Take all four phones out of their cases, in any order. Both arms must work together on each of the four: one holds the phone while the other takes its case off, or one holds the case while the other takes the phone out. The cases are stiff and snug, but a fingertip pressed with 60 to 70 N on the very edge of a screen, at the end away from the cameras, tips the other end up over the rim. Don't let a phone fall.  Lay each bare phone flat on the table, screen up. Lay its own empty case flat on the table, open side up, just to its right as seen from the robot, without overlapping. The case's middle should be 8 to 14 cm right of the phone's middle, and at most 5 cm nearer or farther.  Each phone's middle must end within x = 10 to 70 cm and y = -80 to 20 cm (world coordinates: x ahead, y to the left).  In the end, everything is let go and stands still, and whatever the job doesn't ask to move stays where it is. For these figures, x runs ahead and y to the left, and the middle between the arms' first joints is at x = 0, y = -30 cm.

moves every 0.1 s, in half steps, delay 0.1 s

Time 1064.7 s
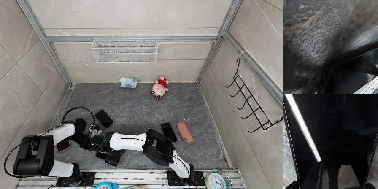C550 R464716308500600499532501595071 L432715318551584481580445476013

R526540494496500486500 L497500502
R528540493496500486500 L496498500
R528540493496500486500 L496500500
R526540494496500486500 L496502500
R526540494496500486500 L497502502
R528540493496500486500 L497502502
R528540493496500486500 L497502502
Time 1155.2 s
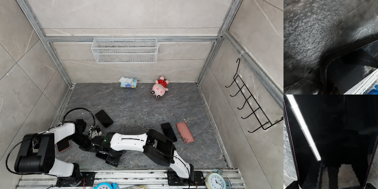C550 R465715307501600499531501595072 L432715315552582475579443477012

R512528497498500492500 L499498510
R512528497498500492500 L501500509
R512528497498500492500 L499502505
R512528497498500492500 L500502504
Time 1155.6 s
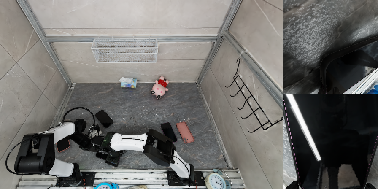C550 R465715307501600499531501595072 L432715316552582476579443476012

R512528497498500492500 L500502504
R512528497498500492500 L500502504
R512528497498500492500 L500502504
R512528497498500492500
R512528497498500492500
R512528497498500492500
R512528497498500492500
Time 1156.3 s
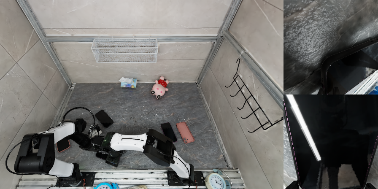C550 R465715307501600499531501595072 L432715317552582477579444475012

R512528497498500492500 L497500495503496501500
R512528497498500492500 L492500491506492503500
R512528497498500492500 L494504490506492503500
R512528497498500492500 L493508488501494502500
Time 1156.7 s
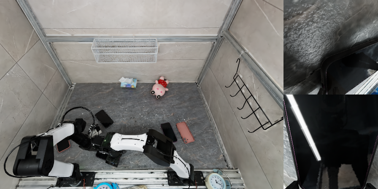C550 R465715307501600499531501595072 L432714317552584482579445474012

R512528497498500492500 L494512490497496502500
R512528497498500492500 L495512491495496503500
R512528497498500492500 L497510488494498501500
R512528497498500492500 L497510488494498501500
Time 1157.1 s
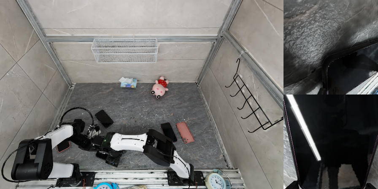C550 R465715307501600499531501595072 L432714317552584483580446474012

R512528497498500492500 L497510488494498501500
R512528497498500492500 L496508489494498501500
R512528497498500492500 L496506493
R512528497498500492500 L498504497
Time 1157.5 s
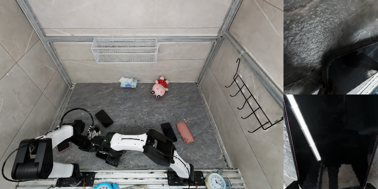C550 R465715307501600499531501595072 L431715316552584482580445476012

R512528497498500492500
R512528497498500492500
R512528497498500492500
R512528497498500492500
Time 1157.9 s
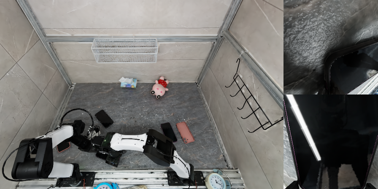C550 R465715307501600499531501595072 L431715316552584481580445477012

R512528497498500492500 L501498506
R512528497498500492500 L504498511
R512528497498500492500 L506496518503502501500
R512528497498500492500 L505494520
R512528497498500492500 L503492521505502501500
R512528497498500492500 L502494520505502501500
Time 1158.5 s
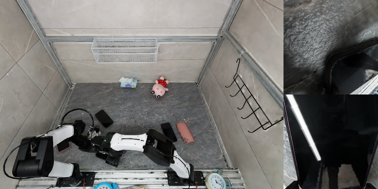C550 R465715307501600499531501595072 L431716316551584480581445478012

R512528497498500492500 L502496515
R512528497498500492500 L502494515
R512528497498500492500 L502494515
R512528497498500492500 L502494515
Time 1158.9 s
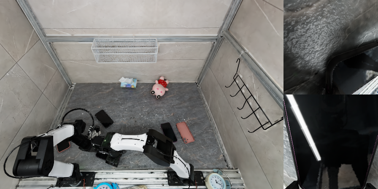C550 R465715307501600499531501595072 L431716316551584480581446478012

R512528497498500492500 L502494515
R512528497498500492500 L503494512
R512528497498500492500 L502496508
R512528497498500492500
R512528497498500492500
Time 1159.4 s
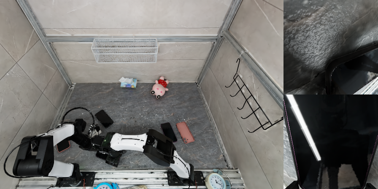C550 R465715307501600499531501595072 L432716318551584481581446476012

R512528497498500492500
R512528497498500492500 L502502496499502498500
R512528497498500492500 L507504491497504499500
R512528497498500492500 L507506491495504499500
R512528497498500492500 L506508490493504500500
R512528497498500492500 L503508489493502500500
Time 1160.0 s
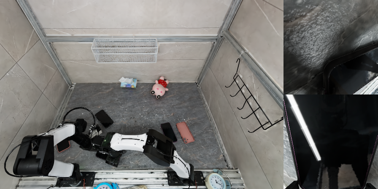C550 R465715307501600499531501595072 L432716317550584479580446476012

R512528497498500492500 L504508486493502500500
R512528497498500492500 L503510477490502499500
R512528497498500492500 L505514469487504498500
R512528497498500492500 L504514467488504500500
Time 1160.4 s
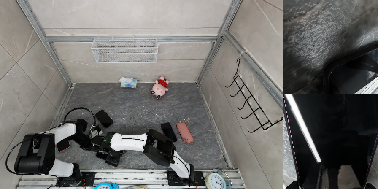C550 R465715307501600499531501595072 L432716317550584478580445476012

R512528497498500492500 L504514472490504499500
R512528497498500492500 L505516474490504499500
R512528497498500492500 L506524475493504500500
R512528497498500492500 L507528477496506500500
R512528497498500492500 L508534479497506499500
R512528497498500492500 L509538481499506498500
R512528497498500492500 L510544482502506499500
R512528497498500492500 L509546483502508499500
R512528497498500492500 L510544485503508498500
R512528497498500492500 L510542489504508500500
R512528497498500492500 L510540489506508499500
R512528497498500492500 L508540490506508499500
R512528497498500492500 L508542490504506500500
R512528497498500492500 L510542489504508500500
R512528497498500492500 L508540490504508500500
R512528497498500492500 L508540490506508499500
R512528497498500492500 L508540490504506500489
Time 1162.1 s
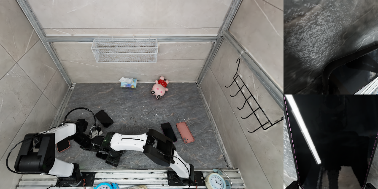C550 R465715307501600499531501595072 L433717317550584478580445476012

R512528497498500492500 L508542490504506500489
R512528497498500492500 L508540490504506500491
R512528497498500492500 L508544482502508499492
R512530497498500492500 L511544480502506496500
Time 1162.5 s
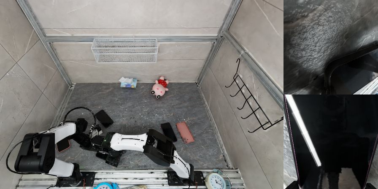C550 R465715307501600499531501595072 L432716317549584478581446476004

R512530497498500492500 L511540487505506497500
R512530497498500492500 L510540485505506497500
R512530497498500492500 L510542485502506496498
R512530497498500492500 L512542484502506496499
R512530497498500492500 L512540484502506496499
R512530497498500492500 L511538487504506495499
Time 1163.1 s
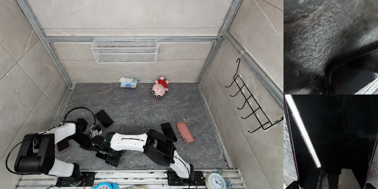C550 R465715307501600499531501595072 L432716318549584478581447475002

R512530497498500492500 L511540487502506496499
R512530497498500492500 L513540486502506496499
R512530497498500492500 L513538486502506496499
R512530497498500492500 L511538487502506496499
R512530497498500492495 L511538487502506496500
R512530497498500492495 L513538486502506496500
R512530497498500492495 L513538486502506496500
R512530497498500492508 L511538487502506496500
R512530497497500490500 L511538487502506496500
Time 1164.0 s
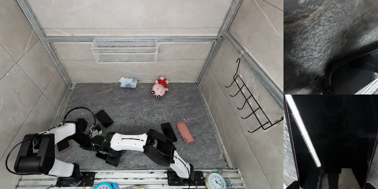C550 R465715307501600499531501595070 L432716318549585478581447475002

R512530497497500490500 L513538486502506496500
R512530497498500492500 L513538486502506496500
R512530497498500492500 L513540486502506496500
R512530497498500492500 L511538487502506496500
R512530497498500492500 L511538487502506496500
R512530497498500492500 L511540487502506496500
R512530497498500492500 L513540486502506496500
R512530497497500490500 L513540486502506496500
R512530497498500492514 L511538487502506496500
R512530497498500492500 L511540487502506496500
